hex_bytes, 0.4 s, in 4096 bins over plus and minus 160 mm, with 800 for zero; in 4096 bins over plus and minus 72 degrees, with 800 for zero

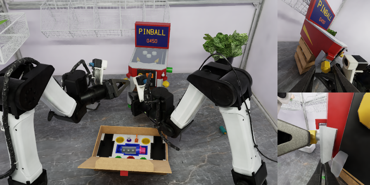R -30 548 749, -59 6 80, 80 0 59, 8. L -61 492 744, 81 1 59, 51 -50 -70, 40. Camera 678, 0 58 81, 100 0 0

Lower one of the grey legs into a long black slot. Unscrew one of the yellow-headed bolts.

800800800800800800FFF800803804801800CCC8C8
